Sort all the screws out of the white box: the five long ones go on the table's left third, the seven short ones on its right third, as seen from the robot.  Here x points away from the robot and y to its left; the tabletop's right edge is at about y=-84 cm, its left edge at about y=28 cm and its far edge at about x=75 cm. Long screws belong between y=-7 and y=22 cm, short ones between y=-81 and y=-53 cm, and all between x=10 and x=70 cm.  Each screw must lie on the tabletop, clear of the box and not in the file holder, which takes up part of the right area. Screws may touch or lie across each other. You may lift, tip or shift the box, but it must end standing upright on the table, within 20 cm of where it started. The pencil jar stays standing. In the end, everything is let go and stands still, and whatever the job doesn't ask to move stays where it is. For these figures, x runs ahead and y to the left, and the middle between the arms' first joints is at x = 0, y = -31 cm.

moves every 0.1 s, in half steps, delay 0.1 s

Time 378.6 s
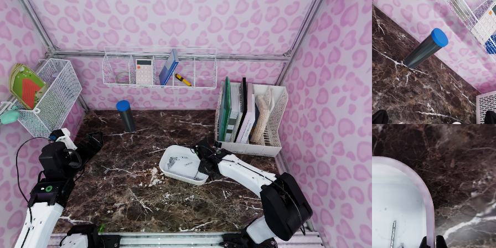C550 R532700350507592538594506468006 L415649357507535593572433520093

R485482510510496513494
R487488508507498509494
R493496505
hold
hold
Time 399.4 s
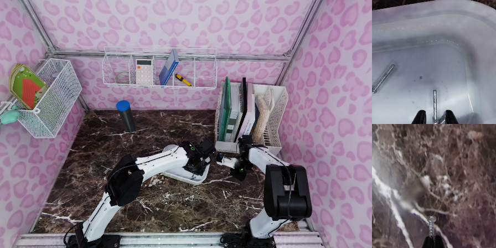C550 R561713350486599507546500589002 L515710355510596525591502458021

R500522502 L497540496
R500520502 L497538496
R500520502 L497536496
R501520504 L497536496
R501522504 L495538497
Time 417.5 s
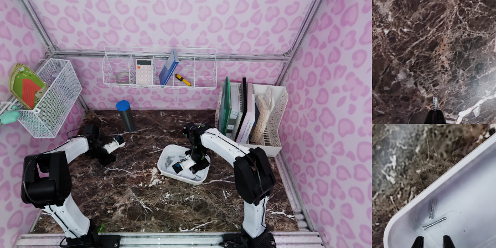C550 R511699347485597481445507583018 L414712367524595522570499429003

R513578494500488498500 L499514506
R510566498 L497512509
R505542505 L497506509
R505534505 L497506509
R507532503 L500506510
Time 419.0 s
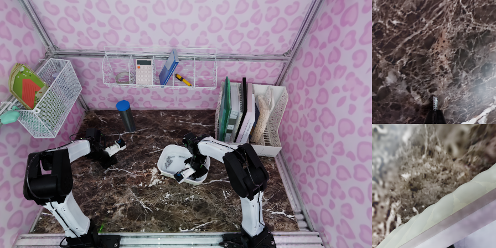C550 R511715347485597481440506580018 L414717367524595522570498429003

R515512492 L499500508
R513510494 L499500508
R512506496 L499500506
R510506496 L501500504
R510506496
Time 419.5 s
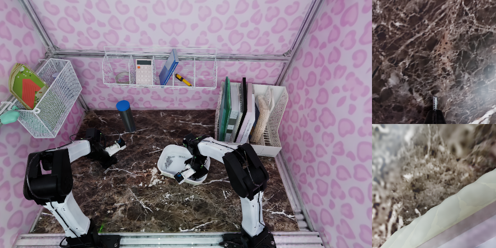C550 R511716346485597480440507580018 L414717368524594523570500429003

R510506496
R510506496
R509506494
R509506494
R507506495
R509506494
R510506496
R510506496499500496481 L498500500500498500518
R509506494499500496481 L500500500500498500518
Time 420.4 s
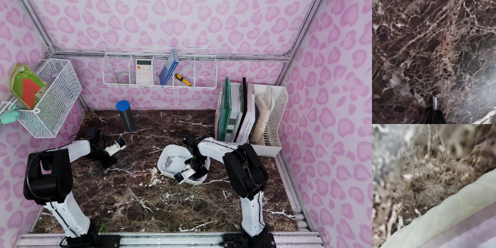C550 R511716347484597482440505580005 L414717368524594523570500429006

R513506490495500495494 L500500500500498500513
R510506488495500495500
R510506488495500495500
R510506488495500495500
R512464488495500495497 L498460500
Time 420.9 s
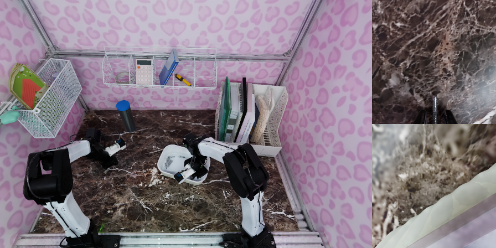C550 R511716347484597482440505580003 L414717368524594523570500429019

R512424488495500495497 L498420500
R510386488495500497497 L499382504
R498352502 L500352510506500501500
R489372510507500507498 L500388502
R492410503505500507498 L500438488
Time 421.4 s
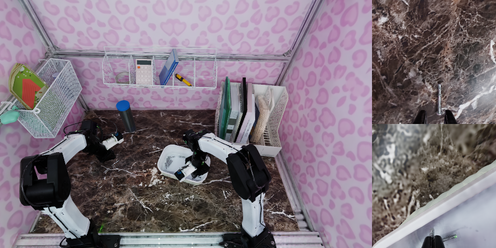C550 R512703346489597479440510580003 L413700371523594526571502429019

R499450494 L503478479494500499500
R498466498 L502486488
R493466505505500505498 L501484496
R491468507505500507498 L500482500
R489468510507500507498 L500482502
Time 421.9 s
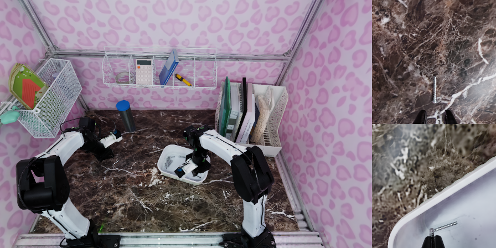C550 R513700344490597477440512579002 L414700367524595521571498429019

R489472510507502507498 L499482506
R491480506505500505498 L499482508506502501500
R494492503 L499488506
R496500499 L500494502
R498504498
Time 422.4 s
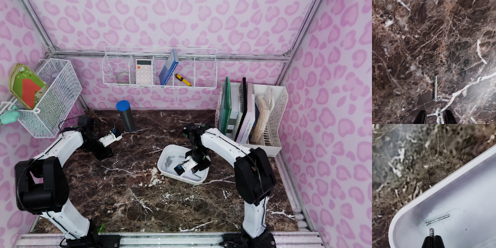C550 R513697346488597481440508580002 L414698368524594523571500429019

R498504498
hold
hold
hold
hold
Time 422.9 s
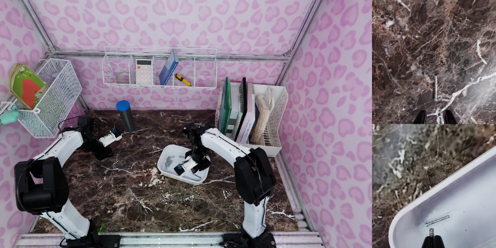C550 R512697345487597480440508580002 L414698368524594523571500429019

hold
hold
hold
R526488498500512500498
R552474496500522502498
R574458492502532502498
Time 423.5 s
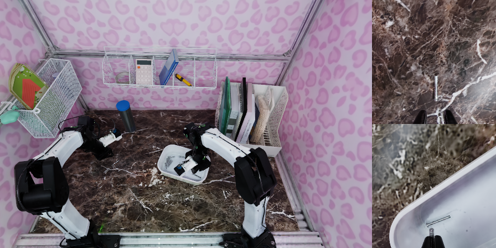C550 R515696345487597480443509582003 L414698368524594523570500429019

R556460495502524502498
R557472489500524500498
R566488484498526498498
R583492477496532499498
R589502486500536500498
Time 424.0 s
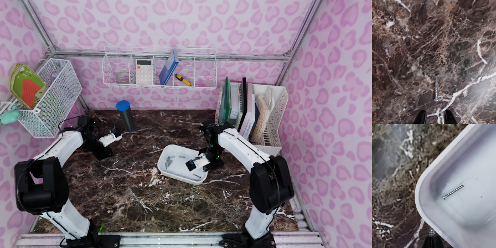C550 R531691344482597485462507592003 L413698368524594524570500429019

R583516489502534500498
R577534490502532500498
R569548499504532501498
R564554506508532501498
R556554511510530500498
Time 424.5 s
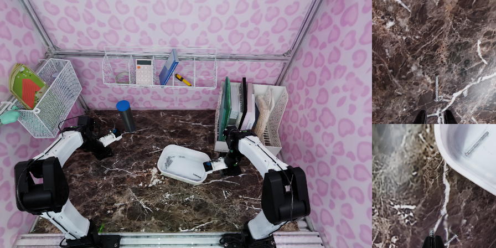C550 R546698341479597487483509598003 L413698368524594524570500429019

R537538514510522500498
R531532517510520500498
R527528516510518500498
R528530512508518501498
R524526510508514501498
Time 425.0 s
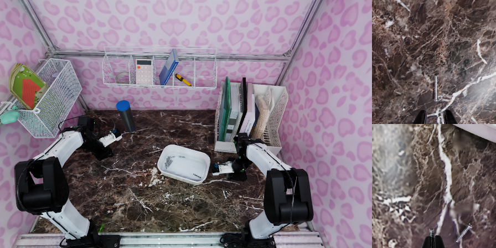C550 R554706341478597492497507600003 L414698368524594523570500429019

R518520511508512501498
R514516510506510501498
R513514508506510499498
R513514508504508499498
R513516506504508499498
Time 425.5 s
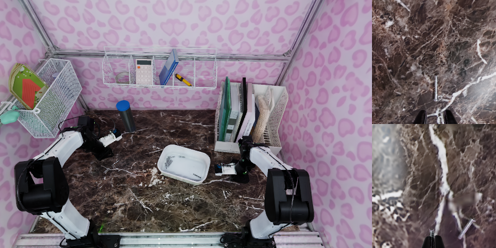C550 R557709341477597496502505600003 L414698368524594523570500429019

R513516504502508500498
R511514502502508500498
R507510503
R502508502
R502506502
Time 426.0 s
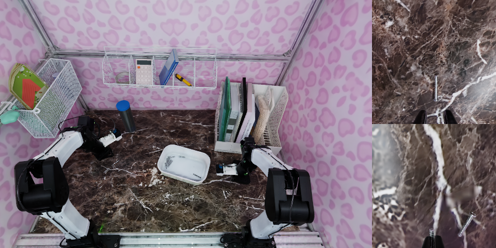C550 R558710342477597498506503600003 L414698368524594523570500429019

R502506500
R502506500
R502504500
hold
R500510500
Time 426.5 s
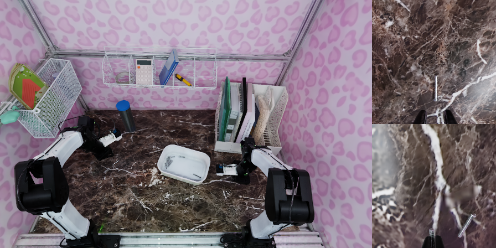C550 R559711342477597498507503600003 L414698368524594523570500429019

R500518500
R500522500
R500524500
R500520502
R500518502
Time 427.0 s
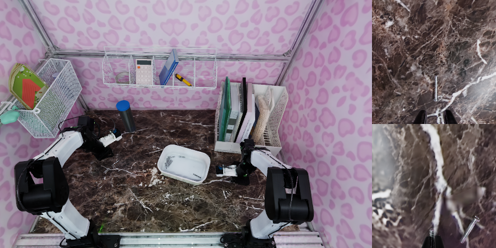C550 R559714342477597499507503600003 L414698368524594523570500429019

R500520502
R500520500
R500516498
R500510500
R500506500
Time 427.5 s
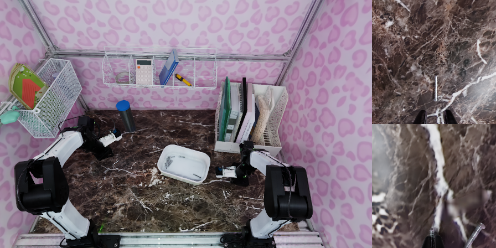C550 R559716342477597499507502600003 L414698368524594523570500429019

R500506500
R500506498
R500506498
R500504498
hold
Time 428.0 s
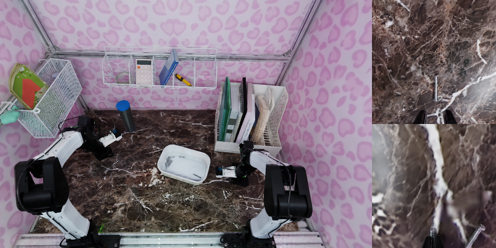C550 R559716342477597498507503600003 L414698368524594523570500429019

hold
hold
R500486500500498500516
R500472500500498500516
R480432511499504496513
R460392527503510493500
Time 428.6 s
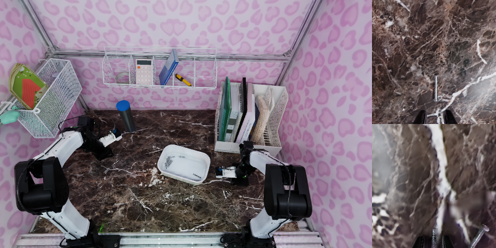C550 R558715342477597496508505600017 L414698368524594523570500429019

R432370543507514491500
R417370539506518489500
R423404526500520488500
R434430518498524488500
R442450517496524488500
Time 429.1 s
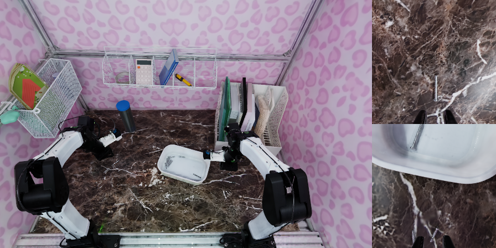C550 R540692352480598505514498599018 L414698368524594523570500429019

R462470514496520490500
R457476521499518492500
R448478528503516491500
R429476539507516493500
R444478533507512493500
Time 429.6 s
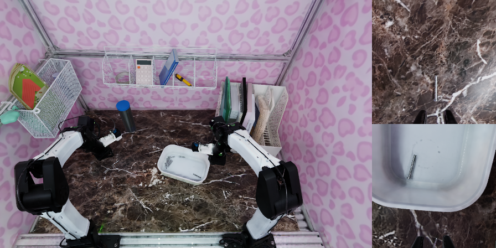C550 R529689356483598505521499598018 L414698368524594523570500429019

R447486535507514495500
R443492539507516495500
R428496546510516496500
R441496538510512496500
R442498542512514498500
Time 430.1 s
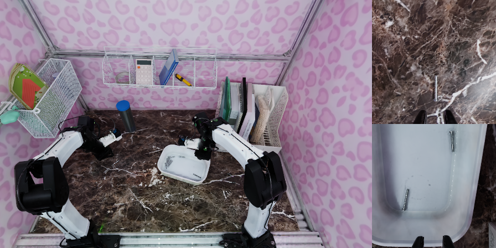C550 R516690362485599506529498596018 L414698368524594523570500429019

R437502548514514500500
R426506554516514501500
R436504546514512502500
R446504543514512502500
R454500544514510502500
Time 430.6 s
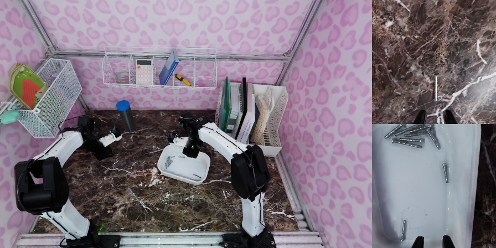C550 R506694368486599509535496593018 L414698368524594523570500429019

R454500542516510501500
R457500537514508502500
R463498532514506502500
R467494532514504502500
R470492531514504502500
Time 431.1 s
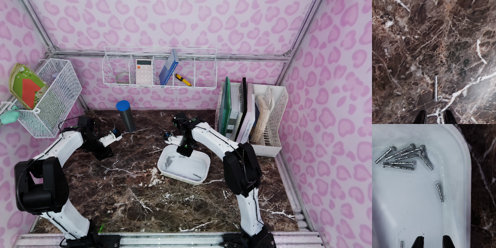C550 R501697371486598512539495592018 L414698368524594523570500429019

R470492529512502502500
R470492527512502502500
R470494527512502502500
R473492522512502502500
R479490522512500502500
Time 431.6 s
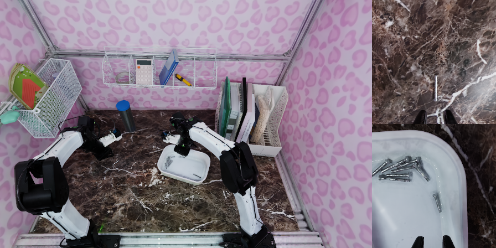C550 R498698373485598513541494591018 L414698368524594523570500429019

R483486519512500502500
R485486519512500500500
R485486519510500500500
R486486516510500500500
R488488514508500501500
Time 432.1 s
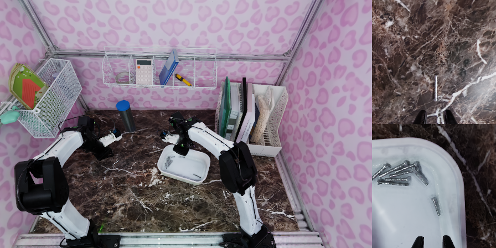C550 R497697374485598515541492591018 L414698368524594523570500429019

R493494509
R497496507
R499498504
hold
hold
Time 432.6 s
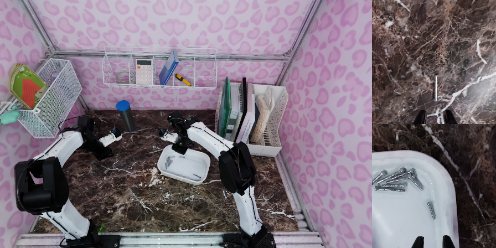C550 R496697375485597518541490591018 L414698368524594523570500429019

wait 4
R502526498500492500500
R504552497500484500500
R505574495500486500500
R507578493498488500500
R502566498498492502500
R500540502501494504500
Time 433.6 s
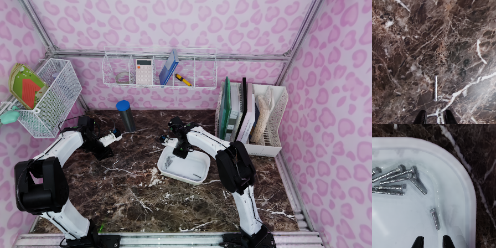C550 R497707374485597517537489592018 L414698368524594523570500429019

R500532502
R502530500
R506534497
R507536493
R509536491496496499500
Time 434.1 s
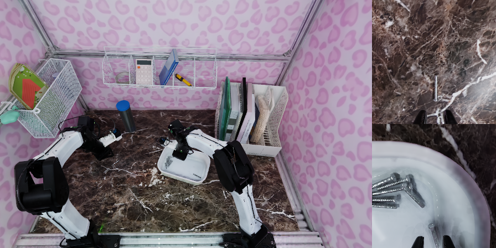C550 R496711376483597519536488592018 L414698368524594523570500429019

R509534493
R509532493
R509530491
R511526490
R511520490
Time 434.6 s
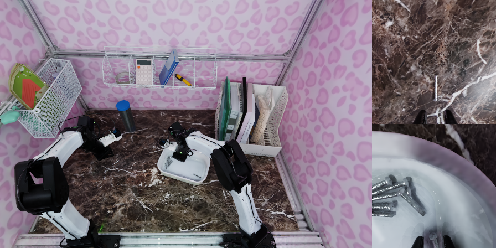C550 R495715376483597519536488592018 L414698368524594523570500429019

R511518490
R511516490494498499500
R510516488494498499500
R508514489494498499500
R507508491
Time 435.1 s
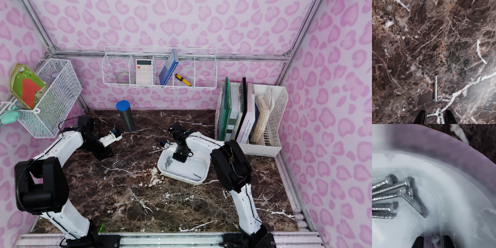C550 R496716375483597518535488593018 L414698368524594523570500429019

R505508493
R505508493
R505506493
R505506493
R505506493
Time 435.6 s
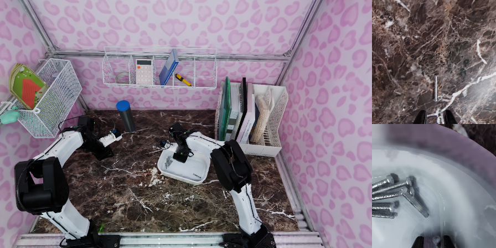C550 R496716375482597518535489593018 L414698368524594523570500429019

R505506493
R505506493
R505506493
R505506493
R505506493
R505506493498500498481
R505506493498500498481
R506506497499500496494
R510506498501502494494
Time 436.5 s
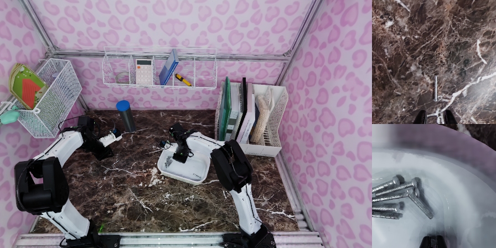C550 R495716375481597517534491593006 L414698368524594523570500429019

R510506498499502494494
R508464497
R508422499
R508384499
R497350509
R490366514511500506494
R494396511511500508494
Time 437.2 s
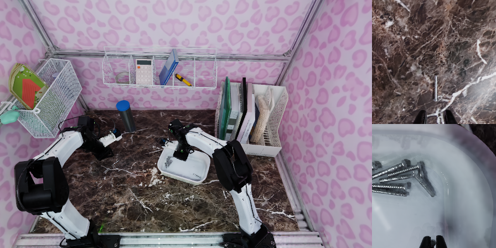C550 R497706374486598513534493594006 L414698368524594523570500429019

R497426507509500507494
R493438509509500507494
R488440516513500508494
R485438521516500510494
R487442520514500510494
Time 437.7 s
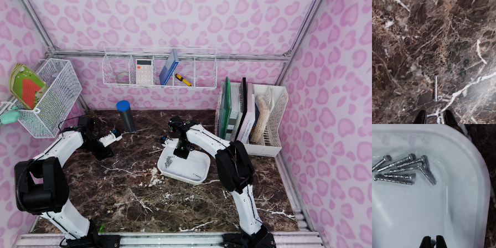C550 R498703372487599512534493594006 L414698368524594523570500429019

R488452516511500508494
R493474509507500505494
R498496500
R500510498
R500510498
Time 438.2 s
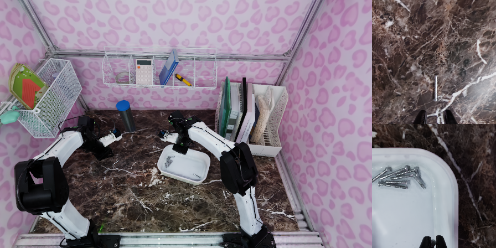C550 R496696374483597517535490593006 L414698368524594523570500429019

R502510498
R502510498
R502510498
R500510498
R502510498
R502510498
R502510500
R500508500
R500506500
R500506500
R500506500
R500506500
R498504500
R500504500
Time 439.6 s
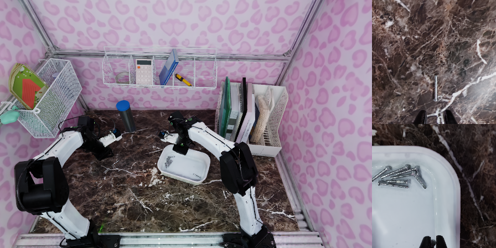C550 R496696374483597517535490593006 L414698368524594523570500429019

hold
hold
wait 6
R520488483498508500494 L526494500496496501500
R541474467498514500494 L553490500494494501500
R559456452498520502494 L575484500492492501500
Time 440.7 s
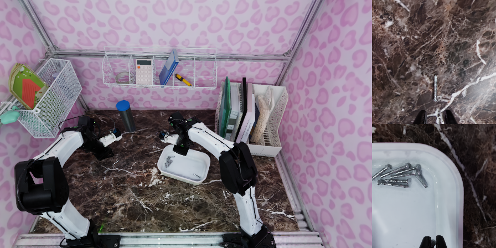C550 R499700371486598513535493593006 L417698368524594522570498429019

R546434469505518507494 L555484503494492503500
R548422472511522508494 L548478507495486505500
R553436465509524507494 L550476508495484507500
R569450451503526506494 L562474506495482509500
R552456468505522505494 L550480506495486507500
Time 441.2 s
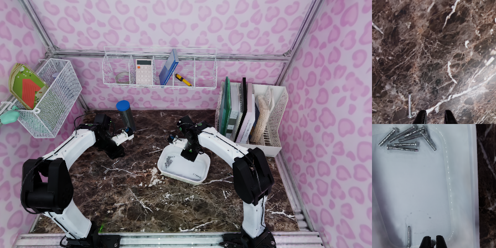C550 R510694362487598514546493588006 L432695367524595518571496430019

R552460470505522505494 L545484505495484507500
R557470463505522505494 L548486507493482509500
R571478450503524506494 L562486506493482509500
R554474467507520505494 L552494506493486509500
R548478472509520507494 L545502505491484509500
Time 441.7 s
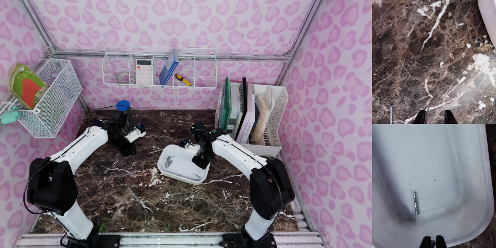C550 R523693353488598515558495581006 L447690367521596518574496433019

R550490470509522507494 L547506505491482509500
R564502458505524505494 L562502508494482511500
R548492472507520505494 L552504506495486509500
R543496477509520507494 L550506508495484509500
R545506475509520507494 L550510508496482511500
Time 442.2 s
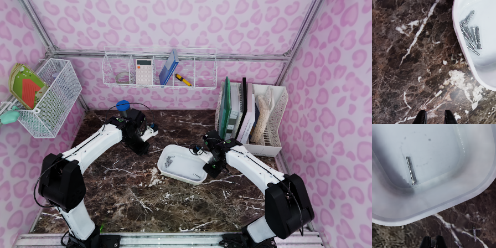C550 R533696346489598515566496575006 L458689366519597516577495436019

R559518464507524505494 L563510512498482511500
R543506477507520505494 L552512508498486511500
R538506482509520507494 L550518508498484511500
R541514479509520507494 L550524510500482510500
R550524470507522507494 L559528513500482510500
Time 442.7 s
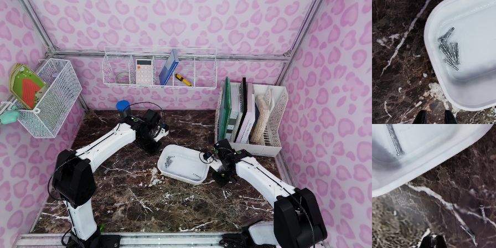C550 R546703337492598515577496564006 L472690366515598515581496441019

R537514478507518507494 L550528508500486510500
R526510488509514507494 L542528512501486508500
R519506493509512507494 L528528514503486508500
R521508491507512507494 L527528516503486508500
R517504491507510507494 L527528516505488507500
